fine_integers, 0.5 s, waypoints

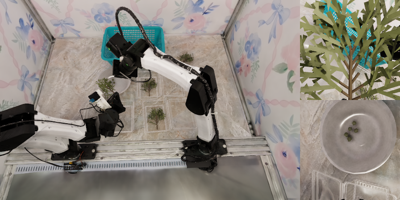R 298 77 195, 27 38 -88, 9 -92 -37, 13. L 223 103 145, 98 -11 -16, 2 -78 63, 7. Camera -169 -39 838, 46 -2 -89, -4 -100 0
29815,7697,19536,-27216,-543,-4010,1279,22251,10256,14502,19790,5954,16248,677

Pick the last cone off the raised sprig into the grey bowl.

37261,12106,12235,-26887,-5160,-5571,0,22238,10298,14441,19811,5939,16257,0
